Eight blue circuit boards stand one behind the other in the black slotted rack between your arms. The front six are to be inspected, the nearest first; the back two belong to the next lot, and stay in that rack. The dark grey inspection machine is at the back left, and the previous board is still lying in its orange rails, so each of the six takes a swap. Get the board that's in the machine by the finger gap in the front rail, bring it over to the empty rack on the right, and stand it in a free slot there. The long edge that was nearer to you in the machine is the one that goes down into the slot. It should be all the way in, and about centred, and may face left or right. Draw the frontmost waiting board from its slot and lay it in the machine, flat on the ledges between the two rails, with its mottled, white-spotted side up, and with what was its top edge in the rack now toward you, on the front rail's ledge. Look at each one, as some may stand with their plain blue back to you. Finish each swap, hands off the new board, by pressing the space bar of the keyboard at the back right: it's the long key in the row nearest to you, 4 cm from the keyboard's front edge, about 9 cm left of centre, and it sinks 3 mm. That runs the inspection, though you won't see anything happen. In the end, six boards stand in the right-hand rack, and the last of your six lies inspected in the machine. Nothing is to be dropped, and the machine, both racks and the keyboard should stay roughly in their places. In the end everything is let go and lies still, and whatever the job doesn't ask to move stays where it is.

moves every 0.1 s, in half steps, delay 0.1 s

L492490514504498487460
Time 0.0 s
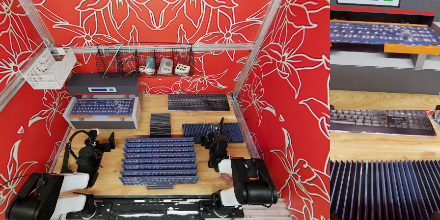C550 R562701374511545589599489493093 L414685366498515599600494503083

L484478529508498477460
L475472537512494464463
L477460539519490454483
L484462531522490449492
L484464526522490446500
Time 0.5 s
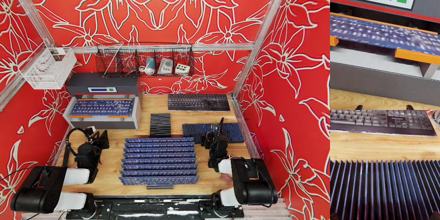C550 R562701374511545589599489493093 L410685371495515599597477508037

L481464523521488443500
L479462522523486444500
L481464520523486444500
L478468517523486444500
L475470515521484443500
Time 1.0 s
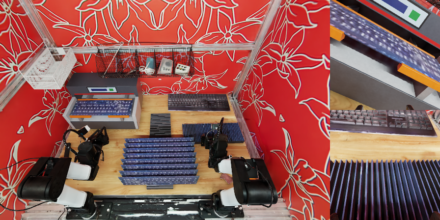C550 R562701374511545589599489493093 L408684374493510599584447512037

L473470513523484444500
L476470513523484444500
L475474515523482444500
L475476515523482444500
L476478513523482444500
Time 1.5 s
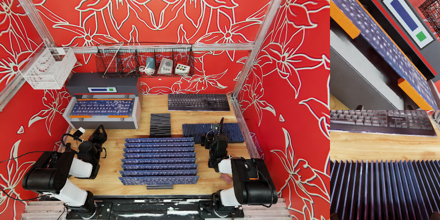C550 R562701374511545589599489493093 L404684376485506599558420514037

L479480513523484444500
L479480513523484444500
L479482516523484444500
L481486517523486444500
L483490520522486446500
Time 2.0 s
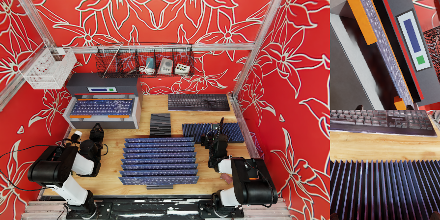C550 R562701374511545589599489493093 L400684378477503597528405510037

L486492520522486446500
L488494527519486449500
L491498533516488454500
L492498526512490467500
L495500523508494480500
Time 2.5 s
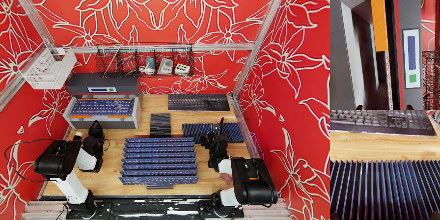C550 R562701374511545589599489493093 L399684383472502596503400503037

L496500521505496489500
L498500523504496493500
L498496523504498496500
L498498520
L499498521
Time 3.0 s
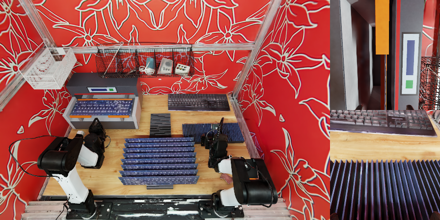C550 R562701374511545589599489493093 L399683387471500596499400500037

L499500521
L499502516
L499504510
L500508506
L500506506
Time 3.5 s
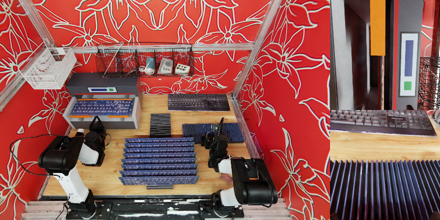C550 R562701374511545589599489493093 L399683389471500596499400499037

L499504504
L499504504
L499504504
L500502503
hold
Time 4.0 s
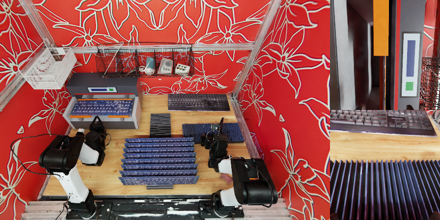C550 R562701374511545589599489493093 L399683389471500596498400500037

hold
hold
L499502513500496500500
L499504527499494501500
L501504537
L502506535
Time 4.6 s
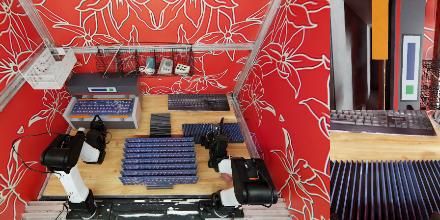C550 R562701374511545589599489493093 L398683394468500595498400499037

L503508528
L503510517
L503508514
L503506514
L503502517
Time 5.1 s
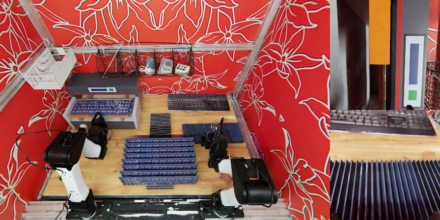C550 R562701374511545589599489493093 L398683398468500595498400499037

L503504517500500503500
L503504517
L502506513
L504500507
L503500503
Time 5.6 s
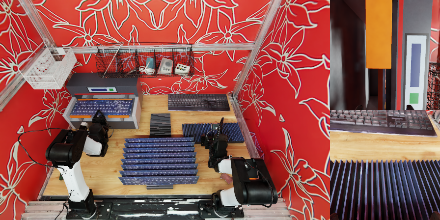C550 R562701374511545589599489493093 L398683400468499595498400499037

hold
L503504500
L503504500
L503502500
hold
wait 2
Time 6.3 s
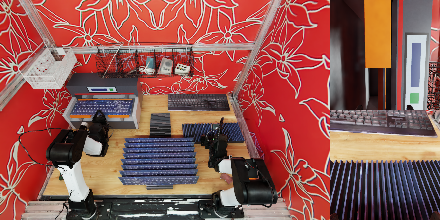C550 R562701374511545589599489493093 L399683401468500595499400499037

hold
hold
R500500500500500500462 L500500500500500500462
R500500500500500500462 L500500500500500500462
R500500500500500500480 L500500500500500500486
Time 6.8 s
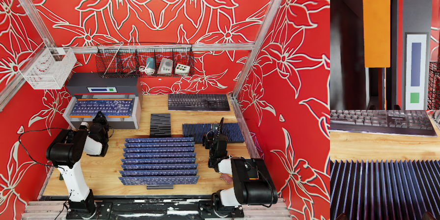C550 R562701374511545589599489493056 L399683401468500595499400500002

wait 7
L500486497
L500470494503500500498
R491504483489496506500 L500454492
R482508466478494512500 L500436489506502500498
R470474474481488526500 L512412467518510495498
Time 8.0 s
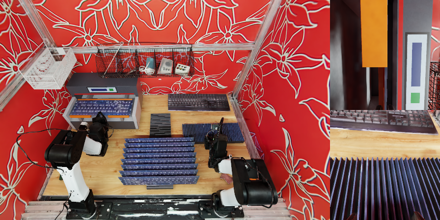C550 R561702372509550586599491495056 L399681400468502595500400502002

R460440489489486540500 L523394447532518489498
R456436502492484543500 L533428429525526488498
R459450502491486541500 L541458426517532488498
R460470495487486540500 L545484424507536490498
R470482494488490530500 L537480447510528490498
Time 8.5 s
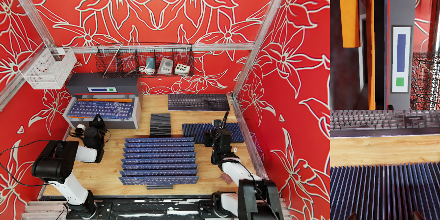C550 R555692371491553584599513502056 L403679386480503598498400502002

R466464498492488534500 L547460451510536493498
R458448504495486540500 L558448448507542493498
R466446506498488534500 L550450454507538493498
R462444505499488535500 L556438459510540496498
R459446502495486537500 L562442465508542497498
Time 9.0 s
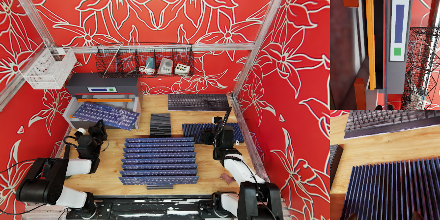C550 R550688371477554581595530507056 L411673379498502600498400502002

R462450502495488534500 L554452466506538497498
R459440505497486538500 L560442463510542498498
R453442502492484543500 L567442465510548498498
R462452502494486535500 L557454472510540498498
R458450501491486538500 L563448475511544497498
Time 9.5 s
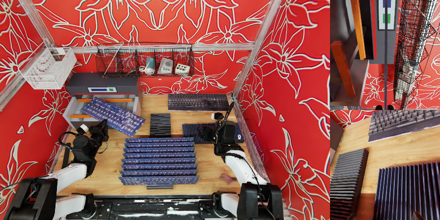C550 R543679372460551576586550512056 L422666374522501597498400501002

R453450500490484543500 L569442477511548497498
R446442501487480548500 L579430479513554498498
R442434503488478550500 L583414480514558497498
R441432501487478551500 L584414481514560497498
R439430497484476551500 L583422480511560497498
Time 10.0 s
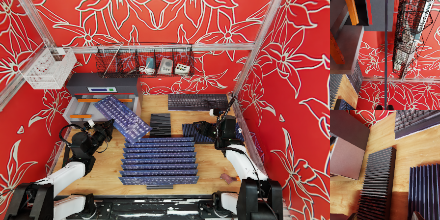C550 R535671373439543567567573513056 L435660372551501586499400502002

R441430496484474551500 L584430479510562498498
R438426496484474551500 L586442480507562498498
R436424494487472551500 L584448481504562499498
R435420496488470550500 L583450480504562499498
R438414496491470550500 L580452480504560499498
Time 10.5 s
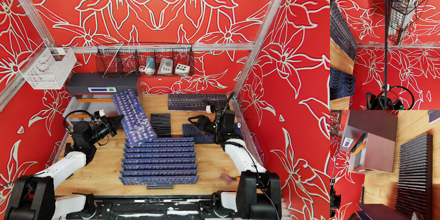C550 R525662372421529554540591509056 L450654372578502563500400503002

R439410497492470548500 L580454480504560499498
R438406496492470548500 L580456486504554499498
R439404497491470547500 L581456494507548498498
R435408498491474547500 L579468490507536498498
R435412498491476544500 L576478484507526498498
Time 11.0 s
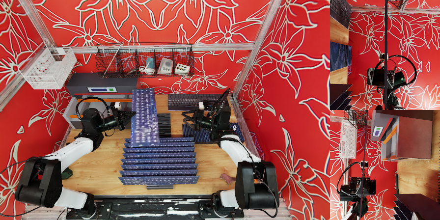C550 R516653373409512541514599502056 L465650373592502540501400504002

R425436497494482533500 L549482483506516497498
R422458497498488520500 L522478491506508497498
R443470498502494510500 L501470499507502496498
R452474504504500507500 L496466501510500496498
R459472511507504504500 L496466501510500496498
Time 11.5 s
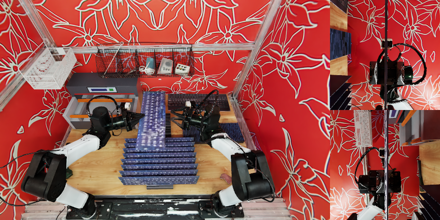C550 R502649371405503530502600495056 L472652371594504533502400506002

R455474509509504503500 L496466501510500496498
R465474511509502503500 L496468501508500497498
R473474510509504503500 L496474499507500496498
R478476512509504503500 L496482496506500497498
R475474506509502503500 L497488494
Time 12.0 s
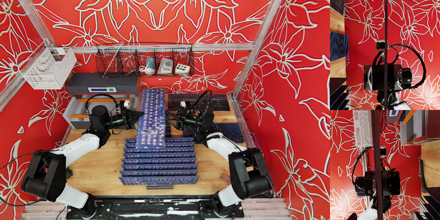C550 R496649371405503530502600495056 L472649372594501533501400503002

R476474505510500504500 L499492496
R477474506510500504500 L500494494
R479474507510500504500 L500494494
R477472506509500503500 L499496496
R483470506510500504500
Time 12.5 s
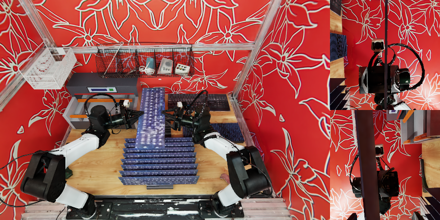C550 R492649370404503529502600495056 L471648371594500533500400501002

R489472506509502503500 L500504500
R493476507509502503500 L500506500
R495478509509502503500 L500506500
R493478507509502503500 L500506500
R493478507509502503500 L500506500
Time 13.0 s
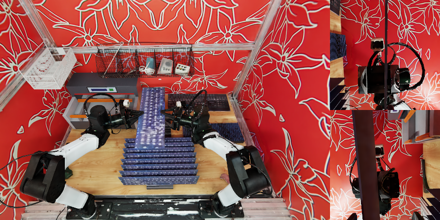C550 R492648370404502529501600496056 L471648371594500533500400501002

R496478504507502501500 L500506500
R497484503 L500506500
R500492503 L500506500
L500506500
L500506500
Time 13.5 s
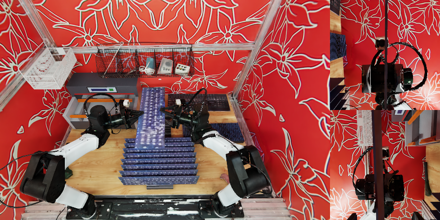C550 R491646371405501530500600498056 L471648371594500533500400501002

L500506500
L500504500
hold
hold
hold
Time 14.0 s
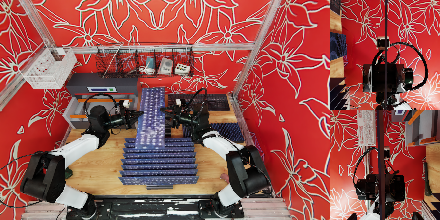C550 R491646371405501530500600499056 L471648371594500533500400501002

R500500497503498500460
R500498494503496500460
R500498494503496500462
R500498497503498500483
hold
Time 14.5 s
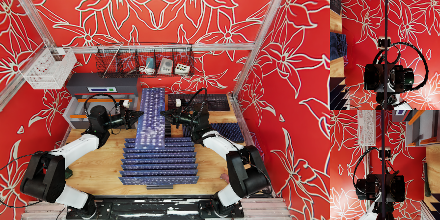C550 R491645371405501530501600500002 L471648371594501533500400502002

hold
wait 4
L501498501500502500526
L501498501500502500526
L500500503500500500517
hold
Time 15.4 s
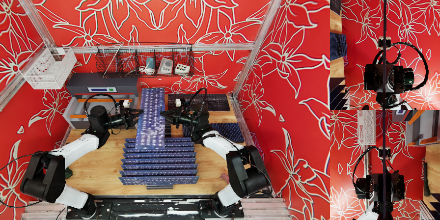C550 R491646371404501529501600501002 L471648371594500533500400501026

hold
hold
L484500496497504500500
L469500489500508500500
R517502494499496501498 L447516485502510507500
R532506489499492499498 L437532479503510514500
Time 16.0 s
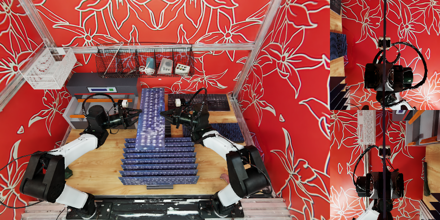C550 R491646371404501528501600501002 L467648371595500532500400501026

R555520492496494490498 L455538463512516522500
R572534497493500482498 L479540449516520529500
R556532493493500482498 L499538452513520524500
R552520489495500479498 L510532449517522525500
R551510488498498476498 L517528447523524528500
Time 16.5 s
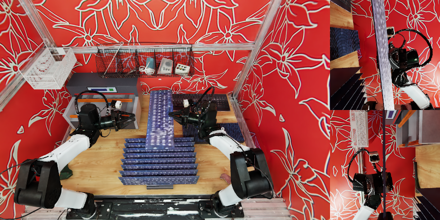C550 R502651373405510530509600496002 L461651366596510526512401491026

R556498490501498473498 L527524437528526532500
R562492490505500472498 L531522427530530535500
R560498483504498470498 L534528422530530538500
R559506479499498469498 L531534424529530539500
R562510476498498468498 L530538426528528540500
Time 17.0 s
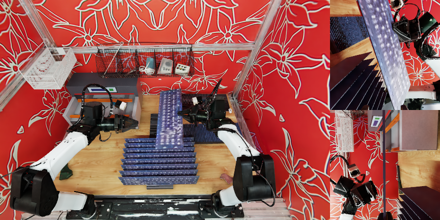C550 R515650375410527534528596499002 L468652354596526512528411465026

R566512477496498466498 L528538427529528542500
R573518479494498461498 L527536426529528542500
R579526481491498458498 L524534429529528542500
R583532483488498455498 L520532433528528540500
R586534480486496456498 L517532439526526539500
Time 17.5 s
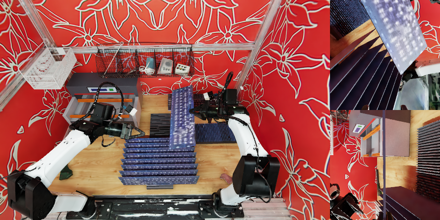C550 R531650377420547539551586501002 L476654342589545501537427442026

R569530477487494465498 L508528452519520532500
R569526477487494465498 L506528453518520531500
R572524477487494465498 L505526455518520531500
R568518482488496469498 L506522456516520529500
R575518486489496468498 L506522456518522531500
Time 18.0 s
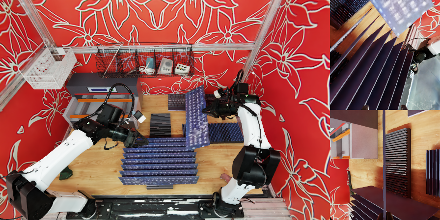C550 R545652379433563539568573500002 L479656335582557497538441429026

R576520484488496466498 L505526455518522534500
R569520486488496469498 L503528459515520531500
R572524486487496468498 L502532460515522534500
R575526486488496466498 L501534462516522535500
R568524487488496469498 L501534465513520532500
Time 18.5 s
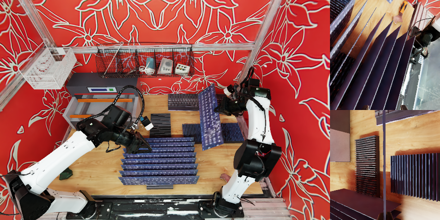C550 R560654381449576540583555500002 L482656327573568495535457417026

R572526489487496468498 L501536462515520534500
R576526490488496466498 L499538463515520536500
R568524490488498469498 L499536466513520535500
R575530489487498468498 L498536468516520535500
R576532490487498465498 L495540468516522538500
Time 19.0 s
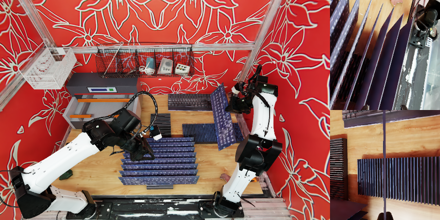C550 R577658383470587540594533500002 L486658320561579495528473408026

R569528492488498469498 L494536469515520534500
R573532493488498466498 L495536470515522536500
R581532500489496462498 L492540470518522539500
R569526503491496466498 L492536473516520535500
R572532508494498466498 L495540473518522536500
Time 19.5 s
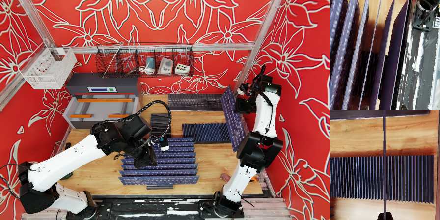C550 R589663385487592537599514500002 L489660314549587497518487402026

R570534511495498468498 L495540476521522536500
R560530510495498473498 L497534483518518531500
R541548501493500485498 L497544480513518527500
R525560491489500495498 L497550483507514521500
R515562484487500499498 L500554483505512518500
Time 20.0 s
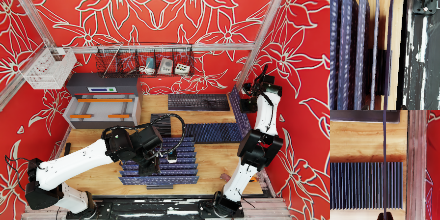C550 R599669388501593537600499501002 L491664310540592502508498400026

R511540486492500500498 L498552487503510517500
R508530489493500499498 L493552490502506516500
R505526486494500500498 L489550495500504514500
R502528483493502502498 L484550493499504516500
R501528479492502503498 L484544493497504514500
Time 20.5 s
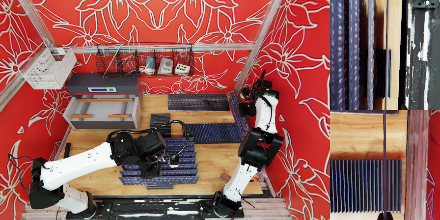C550 R600676387501594535600499501002 L492669308537593501505500400026

R502520480493502502498 L484542493499504513500
R502518480493502502498 L483542492499504513500
R501516479493502502498 L480542492497504514500
R500512480493500502498 L483532492499504513500
R500508480493500502498 L484526493500504511500
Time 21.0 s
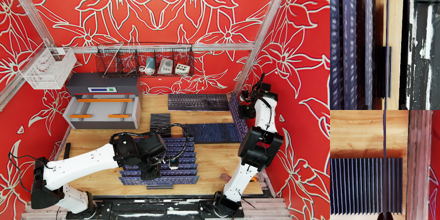C550 R600679387500594534600499501002 L492672308535594501505499400026

R498504482493500502498 L484524493500502511500
R498504482493502502498 L484524493500502511500
R498504482493502502498 L483524492499504513500
R498504482493502502498 L483524492497504511500
R498504482493502502498 L484520493499502510500
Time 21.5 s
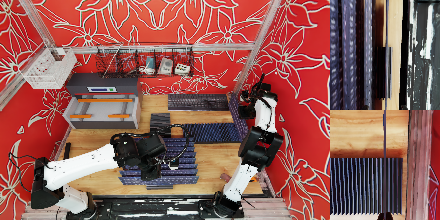C550 R601679387501594534600499501002 L492673308535594501504499400026

R497504483494500503498 L486516495499502510500
R495502485 L490510496499502507500
R496500490 L494506497
R496498496 L499504499
R496494499
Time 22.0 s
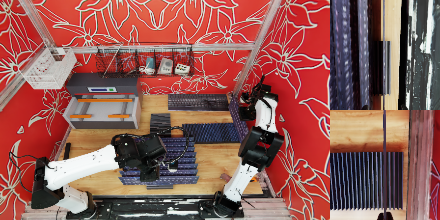C550 R601680384500595531600500500002 L490675307531595500503499400026

R497494500
R497494500
R499494501
R499496501
R499496501
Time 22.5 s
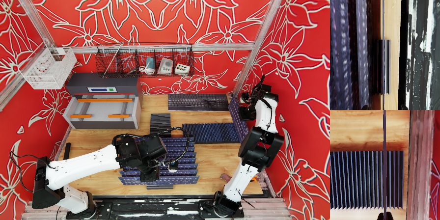C550 R600679384500595531600500501002 L490675307530595500503499400027

hold
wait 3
R495506509 L510508504501500496490
R489512514 L520516508503498491490
R492518517 L519528507503500494495
R496524518 L516538504
